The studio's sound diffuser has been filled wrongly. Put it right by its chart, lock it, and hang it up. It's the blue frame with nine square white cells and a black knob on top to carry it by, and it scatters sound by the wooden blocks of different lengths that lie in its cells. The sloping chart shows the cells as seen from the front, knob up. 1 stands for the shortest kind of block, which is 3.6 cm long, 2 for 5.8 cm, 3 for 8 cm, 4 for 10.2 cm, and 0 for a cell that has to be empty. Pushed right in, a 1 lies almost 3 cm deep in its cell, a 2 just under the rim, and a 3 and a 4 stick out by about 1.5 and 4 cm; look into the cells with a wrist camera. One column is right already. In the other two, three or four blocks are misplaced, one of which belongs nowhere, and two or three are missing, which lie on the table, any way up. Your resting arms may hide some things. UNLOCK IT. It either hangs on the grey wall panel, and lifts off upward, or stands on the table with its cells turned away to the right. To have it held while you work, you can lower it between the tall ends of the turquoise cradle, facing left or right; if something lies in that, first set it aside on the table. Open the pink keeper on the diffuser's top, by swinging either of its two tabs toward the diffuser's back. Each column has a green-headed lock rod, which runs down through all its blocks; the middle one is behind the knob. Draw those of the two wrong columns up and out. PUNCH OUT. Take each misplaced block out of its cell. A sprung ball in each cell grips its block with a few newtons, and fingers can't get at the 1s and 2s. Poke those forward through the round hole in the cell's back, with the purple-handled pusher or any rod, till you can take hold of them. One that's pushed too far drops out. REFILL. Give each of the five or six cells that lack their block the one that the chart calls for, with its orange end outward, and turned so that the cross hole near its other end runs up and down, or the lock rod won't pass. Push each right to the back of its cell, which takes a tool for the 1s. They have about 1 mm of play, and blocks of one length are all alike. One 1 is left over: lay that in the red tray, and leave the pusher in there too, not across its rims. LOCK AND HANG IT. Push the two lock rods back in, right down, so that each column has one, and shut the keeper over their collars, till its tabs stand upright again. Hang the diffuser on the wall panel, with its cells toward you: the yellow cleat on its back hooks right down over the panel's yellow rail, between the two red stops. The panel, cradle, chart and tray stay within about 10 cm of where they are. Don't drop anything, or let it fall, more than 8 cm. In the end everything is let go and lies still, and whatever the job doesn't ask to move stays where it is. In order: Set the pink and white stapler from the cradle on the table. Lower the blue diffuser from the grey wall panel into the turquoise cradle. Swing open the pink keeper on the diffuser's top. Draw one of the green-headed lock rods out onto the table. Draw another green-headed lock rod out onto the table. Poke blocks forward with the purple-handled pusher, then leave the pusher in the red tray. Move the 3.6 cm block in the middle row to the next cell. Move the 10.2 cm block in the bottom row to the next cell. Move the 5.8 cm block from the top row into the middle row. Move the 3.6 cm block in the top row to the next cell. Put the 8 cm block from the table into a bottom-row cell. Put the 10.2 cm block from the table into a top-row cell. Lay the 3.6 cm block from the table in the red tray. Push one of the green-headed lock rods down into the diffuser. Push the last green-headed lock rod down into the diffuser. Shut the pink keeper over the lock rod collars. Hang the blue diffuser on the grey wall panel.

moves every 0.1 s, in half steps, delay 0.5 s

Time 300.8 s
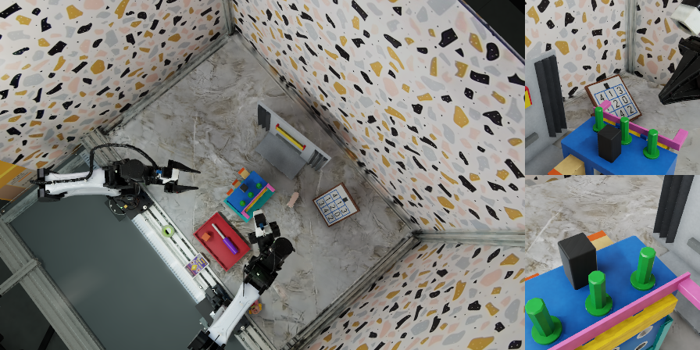C581 R498816267477541588597499525000 L451794294599506490490500401047

R488510521530538501500
R489502528523532500500
R489496531517528498500
R496486532513522498500
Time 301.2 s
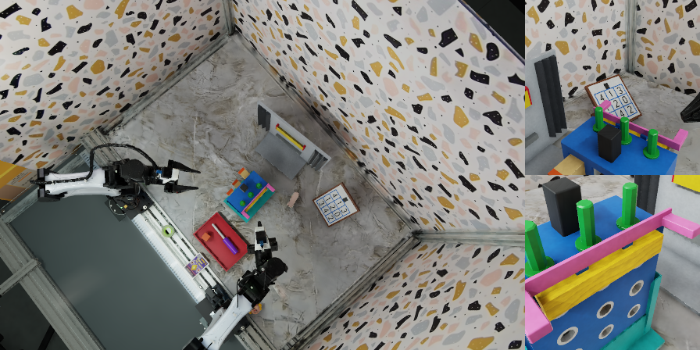C581 R497825260489531594599500511000 L451794294599506490490500401047

R497492529508516498500
R506500522503514499500
R507502516500512500500
R510502510500510500500
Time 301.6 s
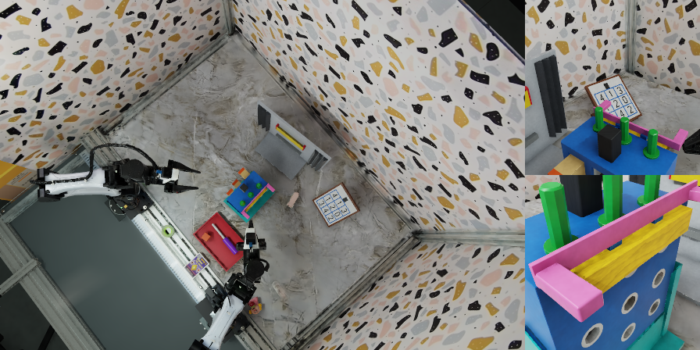C581 R489830263496523597600501504000 L451794294599506490490500401047

R514500508500510500500
R515500506501510498500
R515500506501508498500
R513500505499508497500
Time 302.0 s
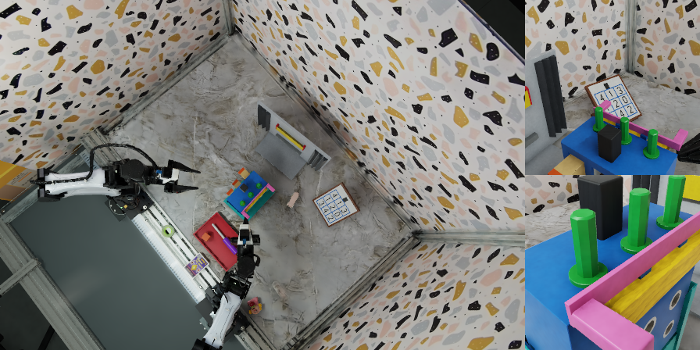C581 R486830266498521598600501502000 L451794294599506490490500401047

R513502505498508499500
R511502504498506499500
R507500504
R504496505
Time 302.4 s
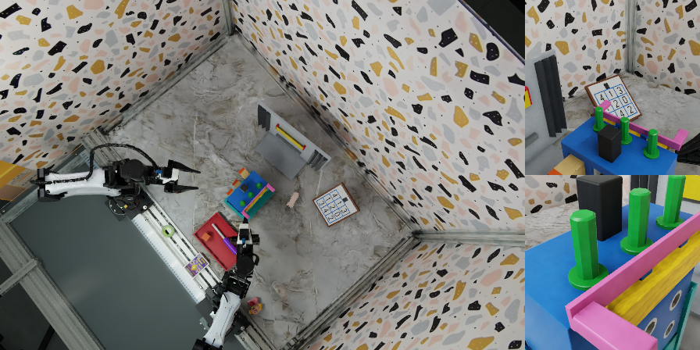C581 R486829266499520598600501501000 L451794294599506490490500401047

R502492504
R501492503
R501490503
R499492502
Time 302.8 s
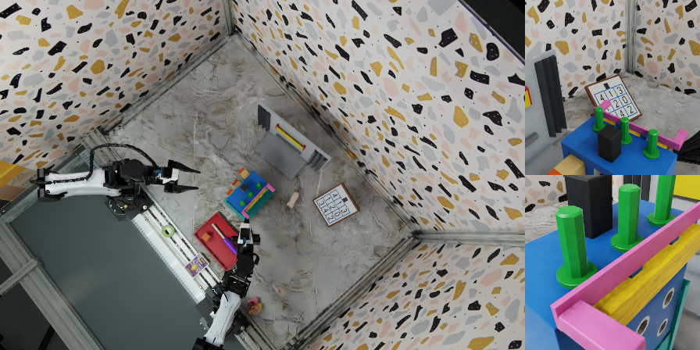C581 R487831267502522598600501498000 L451794294599506490490500401047

R499496502
hold
hold
hold
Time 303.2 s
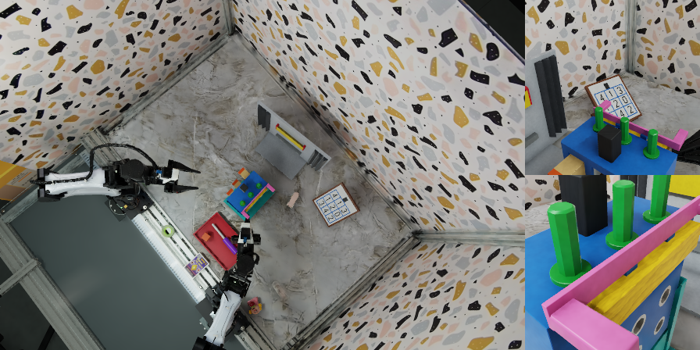C581 R488830267503521598600500497000 L451794294599506490490500401047

R498500499
R498498499
R499494497
R499490497
R499486497
R500482496
R503480495
R503482495
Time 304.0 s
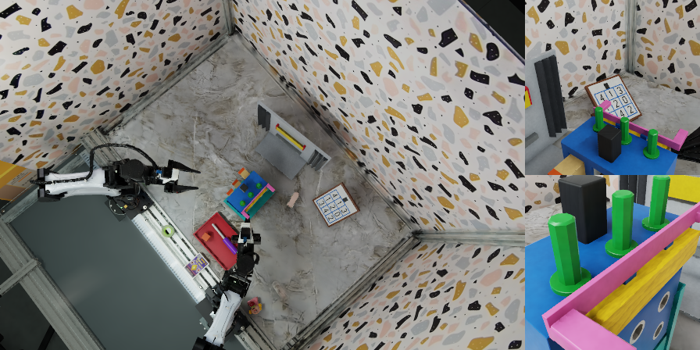C581 R488829267503521598600500497000 L451794294599506490490500401047

R503480495
R500474496
R502468497
R502464497
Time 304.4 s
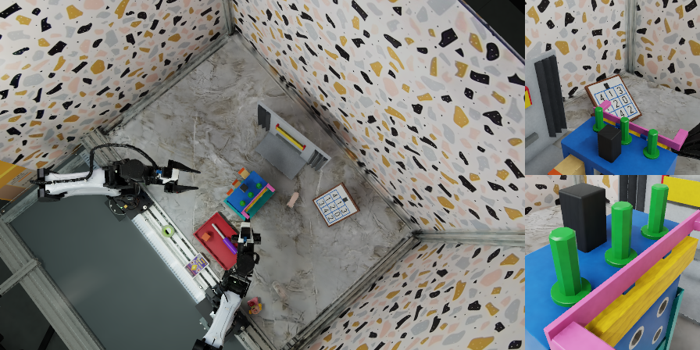C581 R488828267503521598600500497000 L451794294599506490490500401047

R501464498505500499500
R498464499506500497500
R498464499506500497500
R497464501508500498500
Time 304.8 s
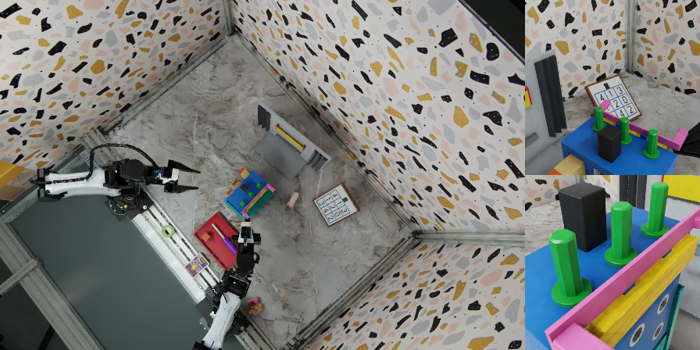C581 R488827267502524597600501497000 L451794294599506490490500401047

R497464501508500498500
R497462501508500498500
R496458502509500496500
R498456503509502496500
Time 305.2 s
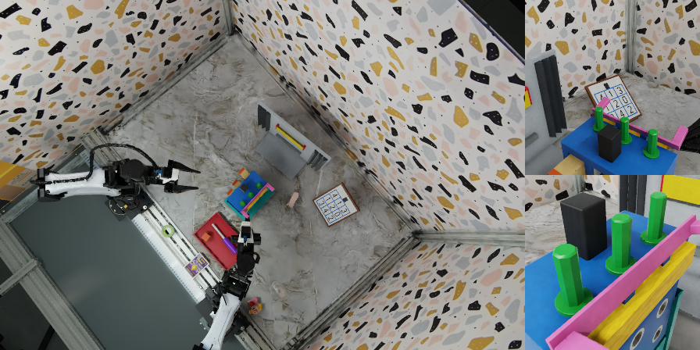C581 R488825267502525597600502497000 L451794294599506490490500401047

R497456505512502495500
R497458505512502495500
R495460509512502495500
R491464511511502497500
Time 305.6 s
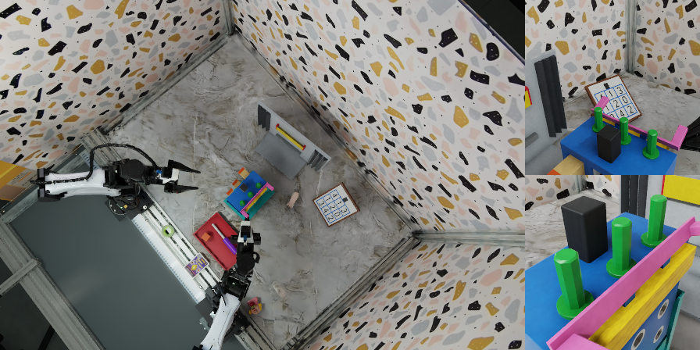C581 R487824267502526597600502498000 L451794294599506490490500401047

R491466511511502497500
R490472513510502499500
R489476515510500499500
R487476515510498499500
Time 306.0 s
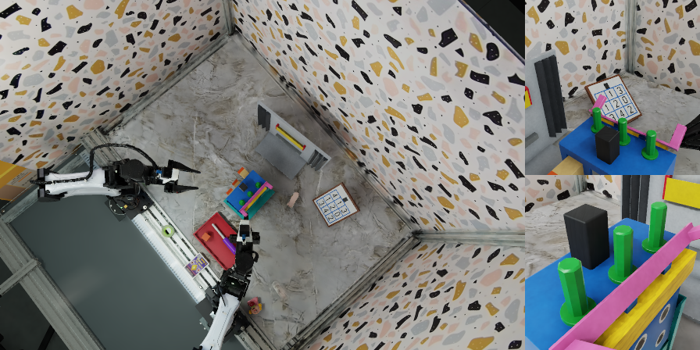C581 R487823268502526597600501497000 L451794294599506490490500401047

R485476514512496500500
R481474512512496500500
R482472511512494500500
R500500500500500500500
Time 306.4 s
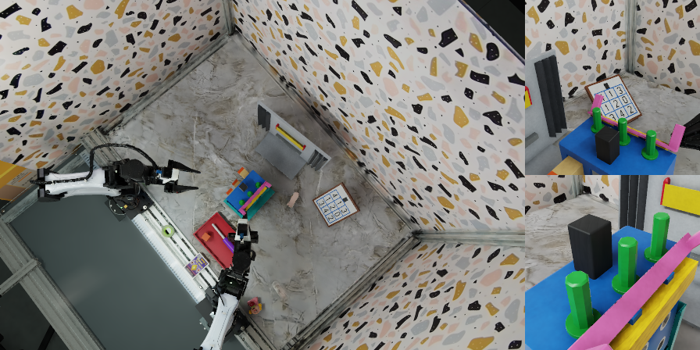C581 R486822269505525597600500495000 L451794294599506490490500401047

hold
R498498499
hold
hold
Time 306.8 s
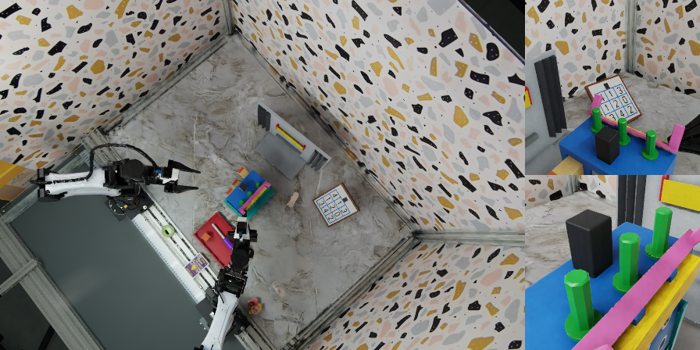C581 R485823270506526596600500493000 L451794294599506490490500401047

R496494500
R495490501504498500500
R491486504506496501500
R488480505509494501500
R488478505509494501500
R485474505510494499500
R483470509512492500500
R482470508512492500500
R482468508513492501500
R482468508513492501500
R482468508513492501500
R482468508512490500500
R482468508512490500500
R482468508512490500500
R482468508512490500500
R482468508513490501500
R482468508512490500500
R489470503513490498500
R496472495513488498500
R508474486513488498500
R515476478511488497500
R515474478511492497500
R506476481508492498500
R501482487505494499500
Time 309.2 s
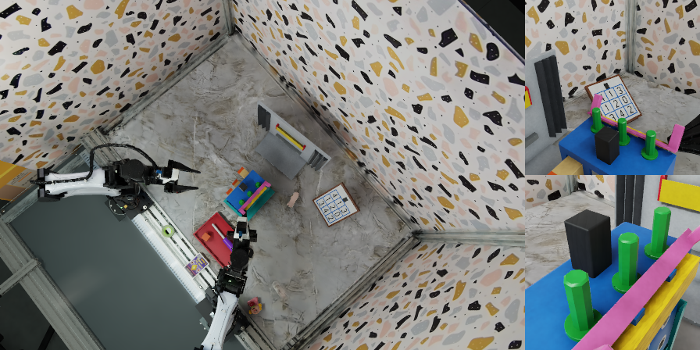C581 R485823270506526596600500494000 L451794294599506490490500401047

R501486489
R500490493
R499492495
R499492495
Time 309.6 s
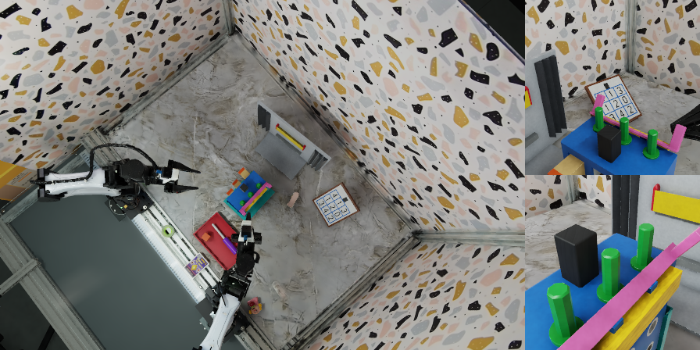C581 R489819268504522597600501496000 L451794294599506490490500401047

R499494495
R499494495
R499494495
R500494496
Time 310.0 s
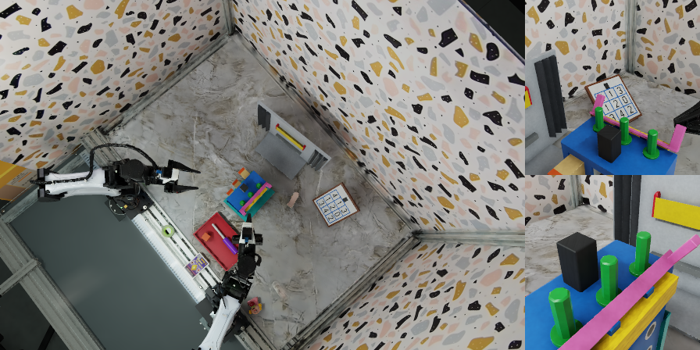C581 R489818267503521598600501497000 L451794294599506490490500401047

hold
hold
hold
hold
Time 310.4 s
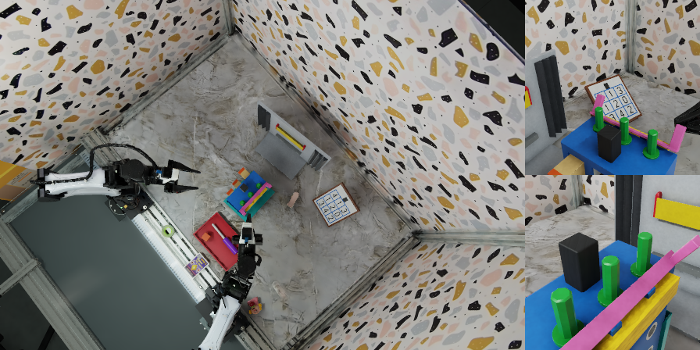C581 R489818267503521598600501497000 L451794294599506490490500401047

R496500502
R494498506501502498500
R490498510
R489498515
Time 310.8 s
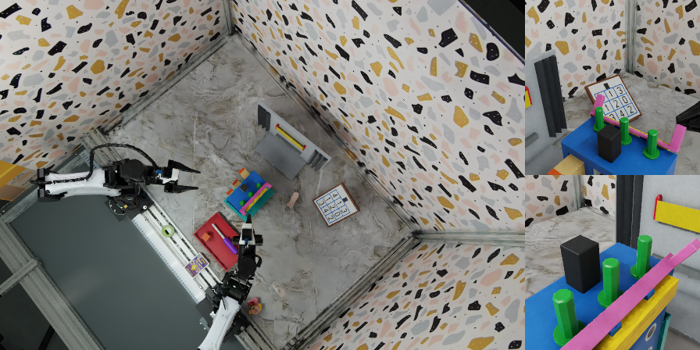C581 R489818266502521598600500498000 L451794294599506490490500401047

R495498513
R497498514502506501500
R493500517
R491500516
R488502516
R486502517
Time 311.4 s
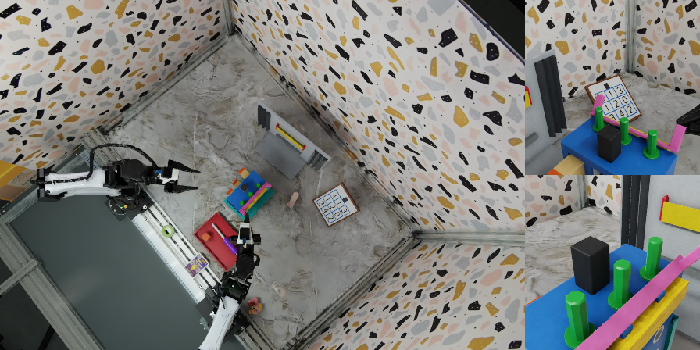C581 R488817267502521598600499498000 L451794294599506490490500401047

R487502515
R484502516
R484504516
R484504516
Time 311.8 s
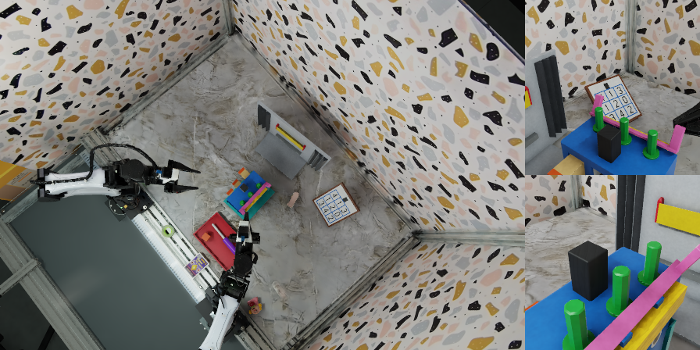C581 R487817268505521598600498496000 L451794294599506490490500401047

R485504514
R484504512501498503500
R487504511
R488502509
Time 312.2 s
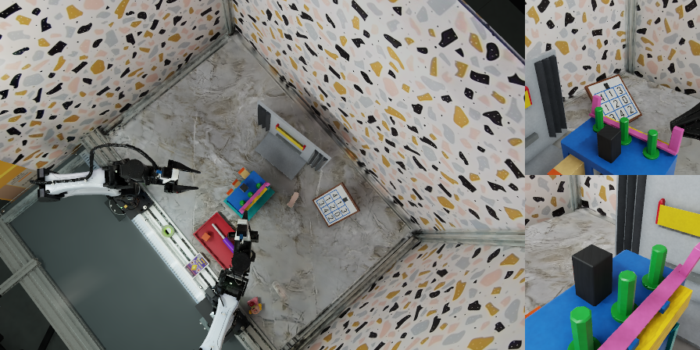C581 R486817270505521598600498495000 L451794294599506490490500401047

R489502507
R489502507
R489502507
R489502507
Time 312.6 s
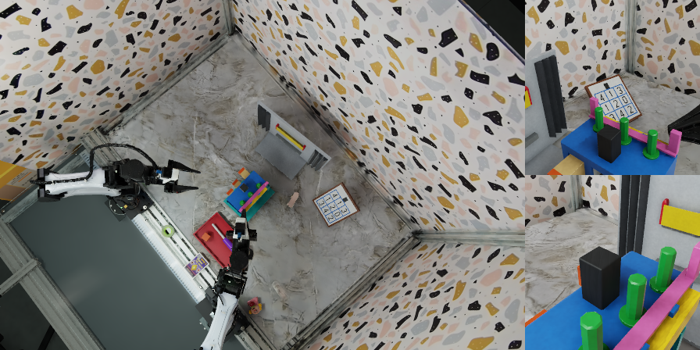C581 R485818271505521598600498495000 L451794294599506490490500401047

R489502507
R490502506
R491502504
R492504502
R493504500
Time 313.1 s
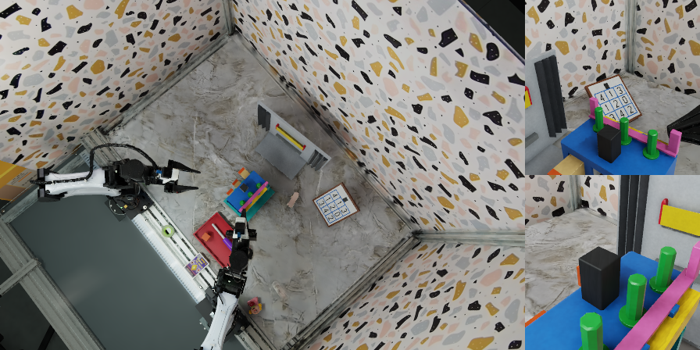C581 R485818271506521598600498494000 L451794294599506490490500401047

R494504499
R494504499
R494504499
R494504499
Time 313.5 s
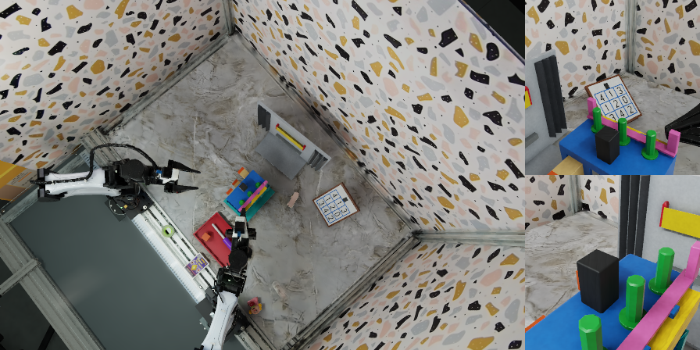C581 R484817272506520598600499494000 L451794294599506490490500401047

R496504500
R500500500500500500500
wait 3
R505500491498498499500 L504502493503512499500
R513502482498494499500 L507504483504524498500
R530496469499492497500 L518518489508540498500
R548490456502494497500 L530534492513554501500
R567484464506496494540 L546568508514570508500
R577486477508498493540 L554588510515582513500
R596496502508496493534 L552578514512582511500
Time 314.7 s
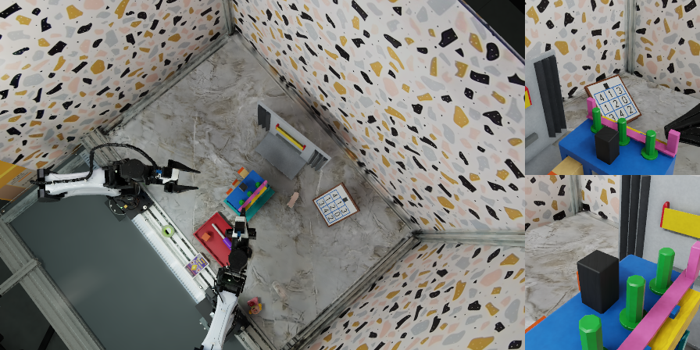C581 R484817272504520598600500496000 L451793295599505488488500401047

R614496522511494493510 L545554510510578503500
R626488530515496490505 L529524503509564496500
R626484530516496488500 L518518501507550495500
R607480522516500488500 L506514494503534499500
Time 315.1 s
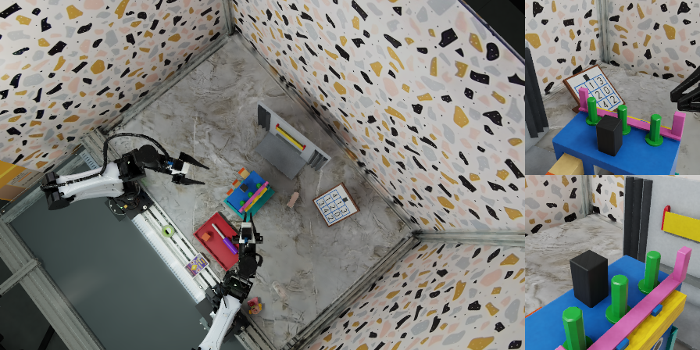C581 R491816267498519598600501502038 L460806301593515467466500406047

R597480516514502487500 L500512493500524500500
R576484509510506490500 L497508494497518501500
R567486504508508491500 L499506497497514501500
R554490499507512492500 L498506499496510502500
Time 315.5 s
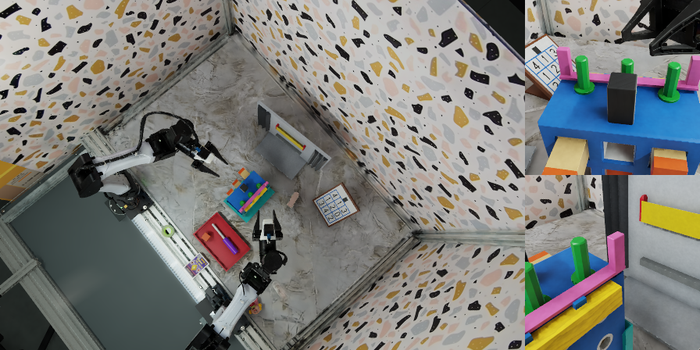C581 R508820272492518598600505507047 L470815306579521442441501419047

R551494495504514493500 L495504497496508502500
R545496494504514493500 L494502494496506502500
R543496493503516495500 L496502495495506501500
R542496492503516495500 L496500495495506501500
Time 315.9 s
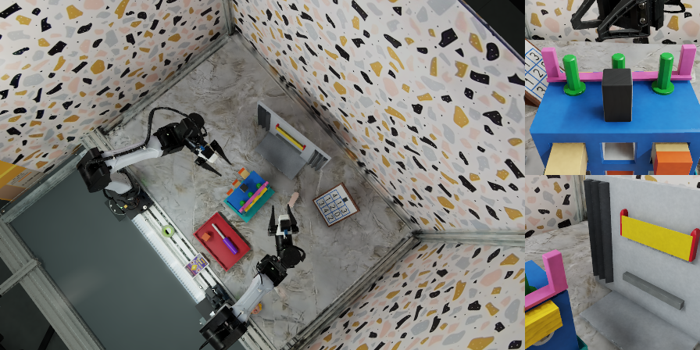C581 R517819275488514598599503512047 L471816306574521436434503425047

R542496492503518495500 L497500498496504502500
R542498492500518496500
R543498490500518496500
R539500492499516497500
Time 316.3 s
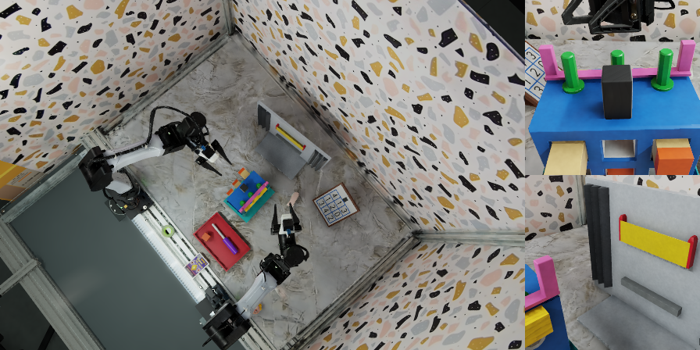C581 R518819276486513598599502513047 L471817306573522435433503425047

R528500495499512497500
R516500500501508498500
R507502500
hold
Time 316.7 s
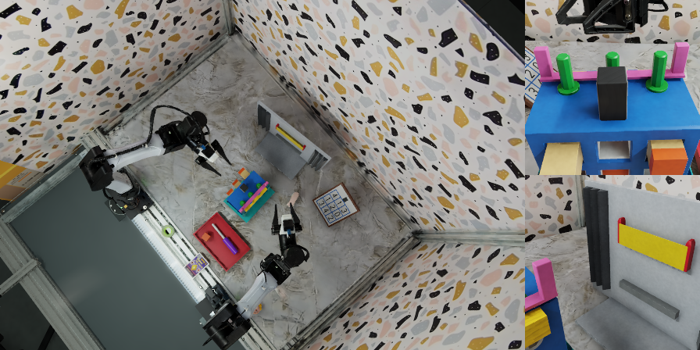C581 R520819275488512599599501512047 L470816306572521434432501427047

hold
hold
R498504499
R498504499
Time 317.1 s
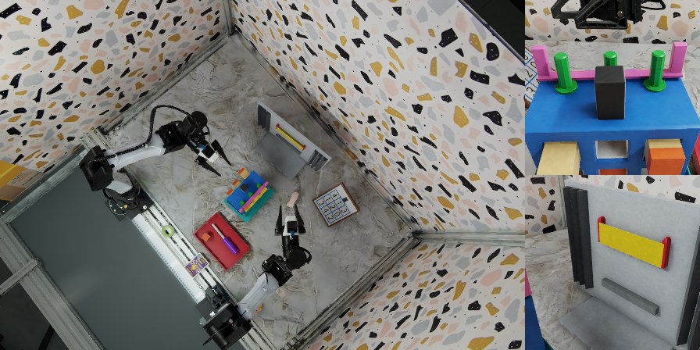C581 R523818275493512599600500507047 L470816305572521434432501427047

R498504499
R498504499
R498504499
R498504499
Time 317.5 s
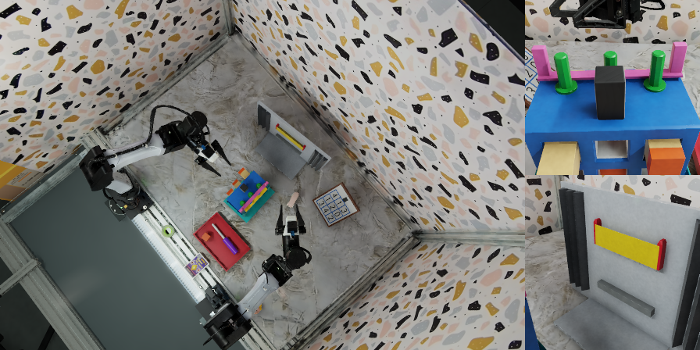C581 R523818275494511599600499506047 L470816305572521434432501427047

R497504501
R497504501
R497504501
R497502501
R497502501
hold
L513500494501498498500
L525498489501496498500
L548502468
L565508447498496499500
L571512437
L569514440497494501500
L559512453496494502500
L552510461499494502500
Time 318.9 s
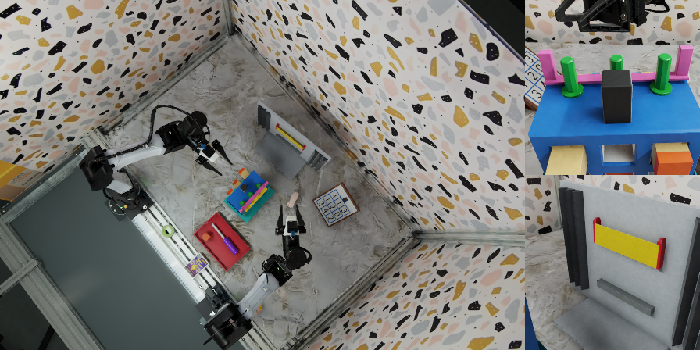C581 R523818275494511599600500506047 L473816305573521435433503426047

L542502471
L532494477
L523492483499496497500
L519494488
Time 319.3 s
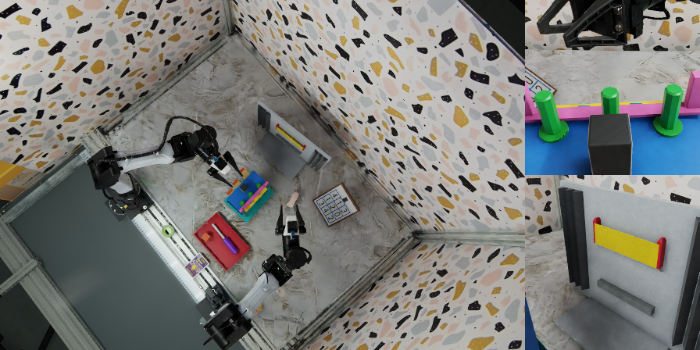C581 R523818275494511599600500506047 L482819294571521433431501428047

L514494492
L508494493
L507492492
L507494492
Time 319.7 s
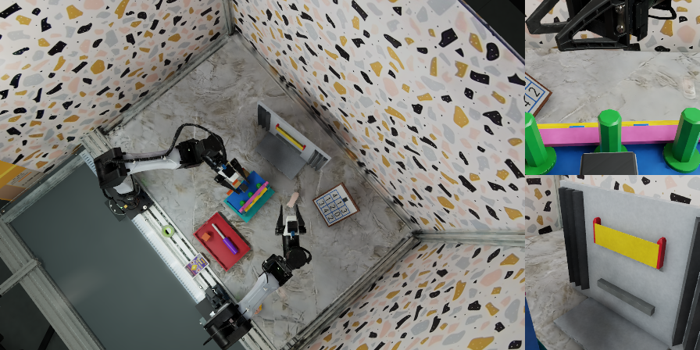C581 R523818275494512599600500506047 L487820290571521433432501427047

L507494492
L506494494
L504496498
hold
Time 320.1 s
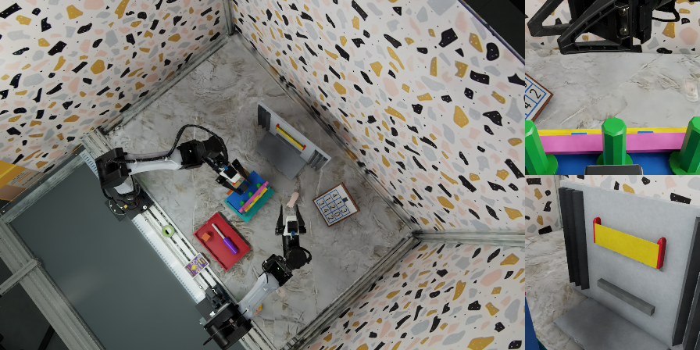C581 R523818275494512599600500506047 L488820290572521434432500427047

hold
hold
hold
L498500499500502500460
